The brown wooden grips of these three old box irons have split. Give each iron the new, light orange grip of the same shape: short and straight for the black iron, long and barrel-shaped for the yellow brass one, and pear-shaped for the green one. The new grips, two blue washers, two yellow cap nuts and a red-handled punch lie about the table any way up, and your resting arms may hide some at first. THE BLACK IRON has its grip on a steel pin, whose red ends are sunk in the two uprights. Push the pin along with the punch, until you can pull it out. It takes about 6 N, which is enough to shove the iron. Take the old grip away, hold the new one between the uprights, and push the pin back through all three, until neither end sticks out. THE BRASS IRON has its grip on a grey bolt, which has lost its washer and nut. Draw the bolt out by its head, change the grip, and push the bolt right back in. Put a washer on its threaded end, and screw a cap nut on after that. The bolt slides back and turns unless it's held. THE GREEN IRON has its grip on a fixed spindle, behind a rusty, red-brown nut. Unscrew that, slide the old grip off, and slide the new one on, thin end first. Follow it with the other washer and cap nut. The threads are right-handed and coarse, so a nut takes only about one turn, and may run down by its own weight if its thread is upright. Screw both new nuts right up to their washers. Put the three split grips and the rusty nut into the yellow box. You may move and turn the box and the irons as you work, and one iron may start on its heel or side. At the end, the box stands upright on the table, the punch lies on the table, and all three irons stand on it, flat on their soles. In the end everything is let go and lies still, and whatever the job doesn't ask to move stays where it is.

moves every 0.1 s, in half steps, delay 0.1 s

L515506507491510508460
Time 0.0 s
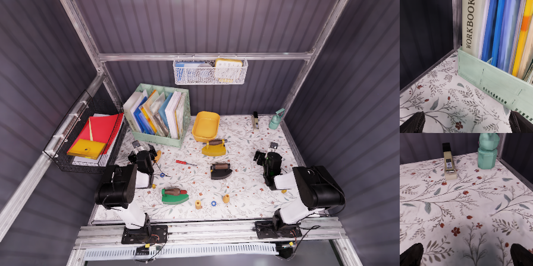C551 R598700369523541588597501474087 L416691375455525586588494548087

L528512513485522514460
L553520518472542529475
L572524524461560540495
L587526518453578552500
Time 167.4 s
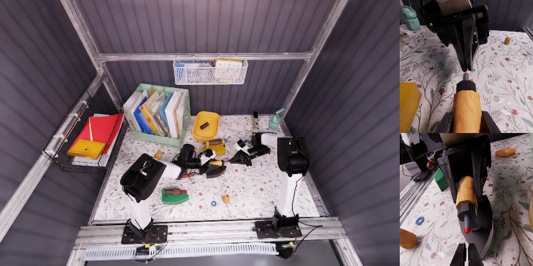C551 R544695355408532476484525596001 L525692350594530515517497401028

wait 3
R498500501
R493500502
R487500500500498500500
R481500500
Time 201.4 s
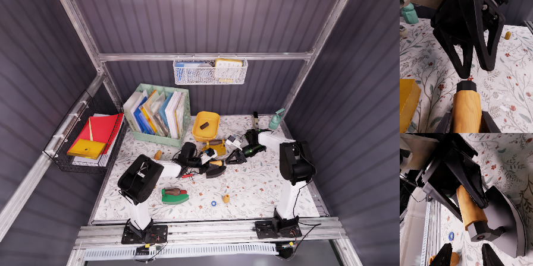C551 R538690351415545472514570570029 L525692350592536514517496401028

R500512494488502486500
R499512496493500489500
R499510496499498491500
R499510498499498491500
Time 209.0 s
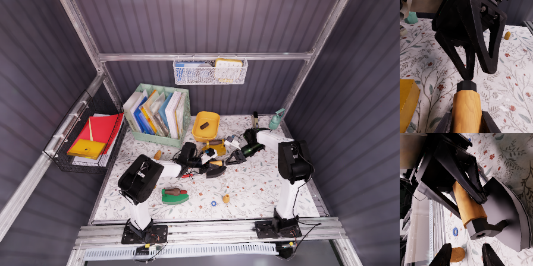C551 R538691350419549468519574564029 L525692350592536514516496401028

hold
hold
hold
R511492497 L498500499500498500520
R525484495496498499500 L498500501500498500520
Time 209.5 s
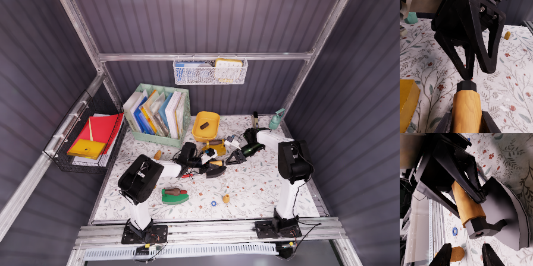C551 R538691350419549468519574564029 L525692350592536514516496401030

R532482506498500499500 L498502499499498502514
R531482514500502500500 L498504499
R516482509507494496530 L484502491495500503500
R505482504515486492530 L472500483495504503500
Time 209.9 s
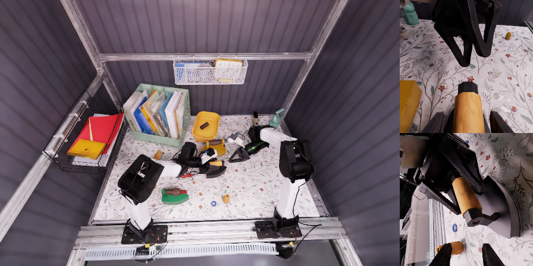C551 R543689353419550469520573565036 L525692350592536515517497401046

R491470522538474486517 L433498480486494510500
R485462542558466480500 L401492476480484517500
R472460571585456476500 L364482467471464527500
R466468590601452472500 L341482460462448536500
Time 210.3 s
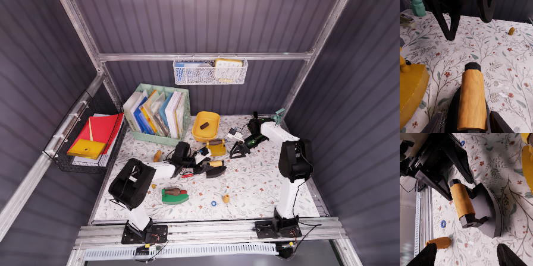C551 R542682360425561473516556582059 L514690350589541520524494403046

R462484610612454469500 L324486453456436543500
R459500628621456468500 L316492452449428545500
R461520622612464469500 L311502447444420546500
R461528616604472473500 L310504444440418545500
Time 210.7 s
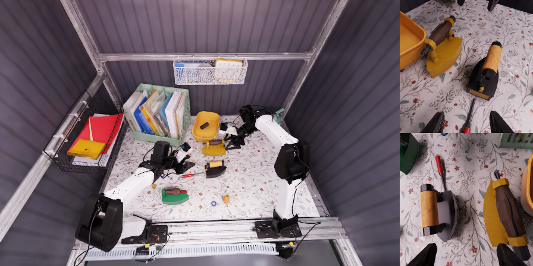C551 R535677373439579495498505600059 L488680348571556542556492417046

R470536585579480480500 L311490447443416543500
R477536554557486486500 L310478451445414542500
R485508537540492493500 L329476452450420535500
R486488527529496501500 L343478452453426530500
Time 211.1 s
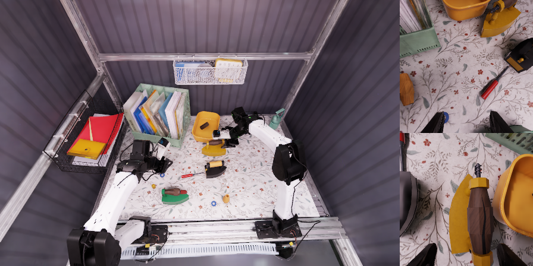C551 R532686381449585513485476596059 L459674346537575554587493451046

R487476521522498503500 L381484459462444522500
R488476511517500505500 L414490467470458516500
R488476507515500505500 L454502473476476509500
R488476505513500504500 L475506478484486504500
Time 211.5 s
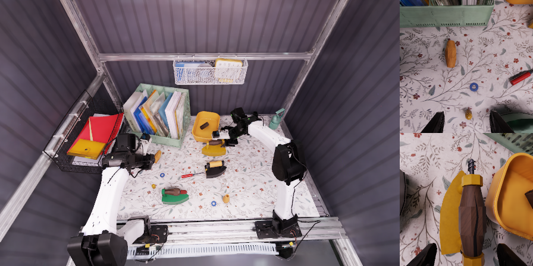C551 R531687384450585517483471594059 L440669345512585551598499478046

R488472505513500504500 L489504482489492501500
R488470505511498505500 L493502488492494500500
R493480504507500504500 L497500489492496500500
R496492501 L499500491494496500500
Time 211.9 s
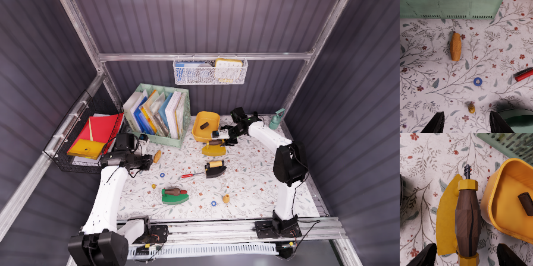C551 R530684384448583522483466592059 L438670344510587549598500481046

L498500493494496500500
R499504498 L498500493496496499500
L499500496
hold
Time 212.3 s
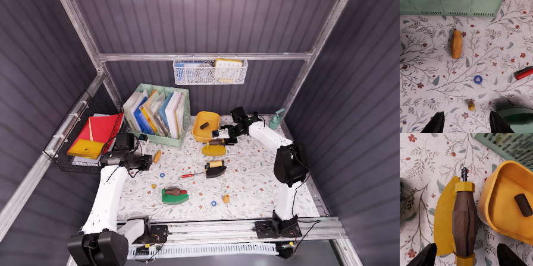C551 R530683384448582523484464592059 L438670343509588547599499483046

hold
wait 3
R492506506502500501500
R483508514505500504500
R470528516
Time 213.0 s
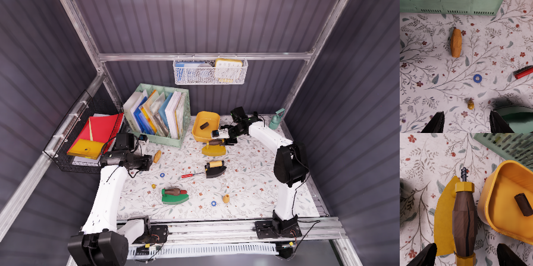C551 R530683384448582523484464592059 L438670342509588547599499483046

R461548517
R464564514498498499500
R469572513
R484562512495500496500
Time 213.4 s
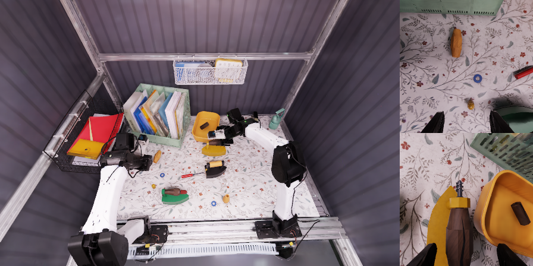C551 R524686385445580524484462591059 L438670342509588547599499484046

R491546510
R497532510
R498530506
R501532504
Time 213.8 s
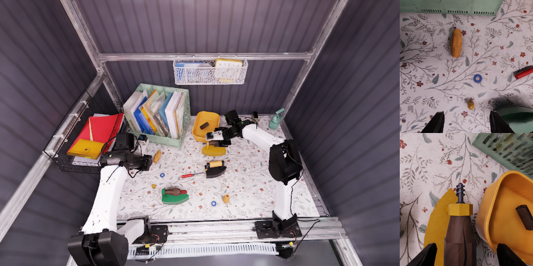C551 R522689386445580523483462591059 L438670342509588547599499484046

R501532504
R501534502495502494461
R501532502495502494461
R501528502497502497479
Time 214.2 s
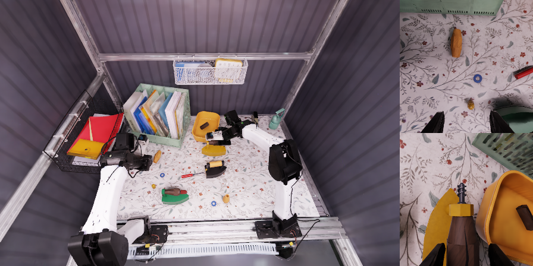C551 R522690386446581523483463591037 L438670342509588547599499484046

R503520511501502498489
R503520509501502498489
R503520509501502498489
R505514506499502498490
R506508502497500495490
R506490500495500494490
R506470500495502494490
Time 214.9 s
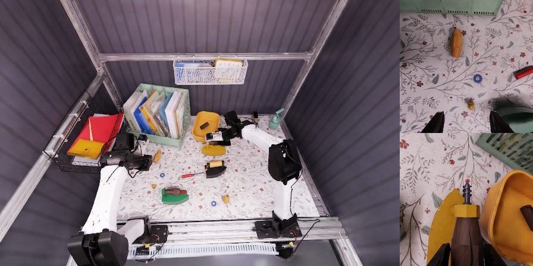C551 R522690386446581522483464592032 L438670342509588547599499484046

R506448500
R506428500
R504414501504500501490
R503400505509500505490
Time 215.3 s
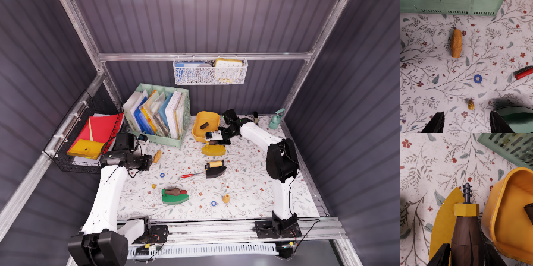C551 R522690386449584518483469594032 L438670343509588547599499484047

R503398505511500505490
R499398504512500508490
R495386494512504508490
R494376486510508507490
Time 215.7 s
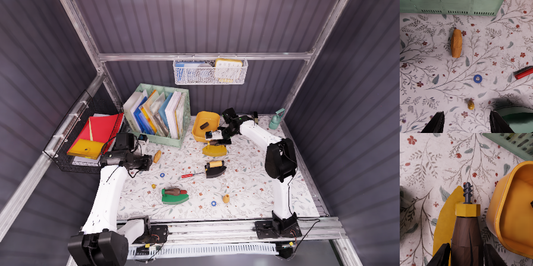C551 R524690385453587515483474595032 L438670343509588547599499484047

R481352482513524506490
R465330479515538505490
R418340494527546514490
R378352511538548526490
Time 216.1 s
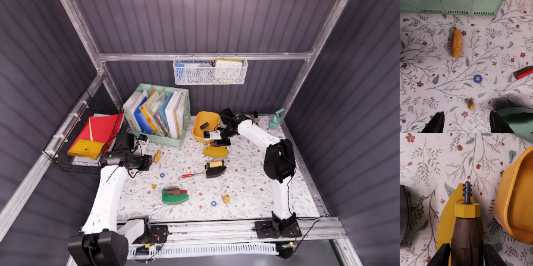C551 R523689382464592516494481598032 L438670343509588547599499484047

R372384528544540534490
R380412543543532538490
R412428557538526539490
R434436566536522534490
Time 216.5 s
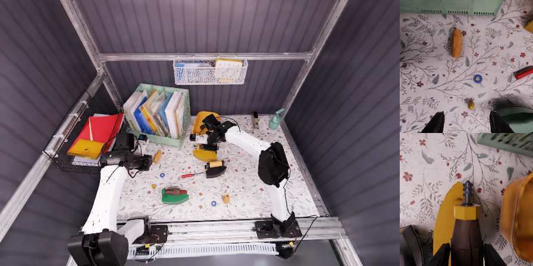C551 R507690377468591526509475596032 L438670343509588547599499484047

R454440561529516528490
R461444553526510525490
R470444545525506522490
R471444539523502520490
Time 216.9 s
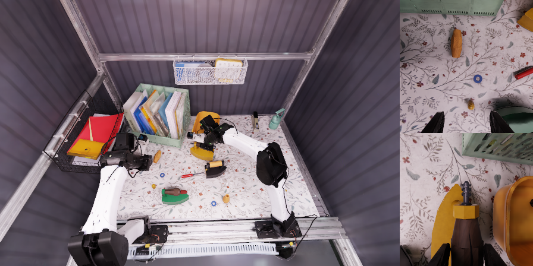C551 R504690380466588533517471594032 L438670343509588547599499484047

R474444536522502517490
R475444534520500517490
R475444534520500517490
R475444534520500517490
R476444532520500517490
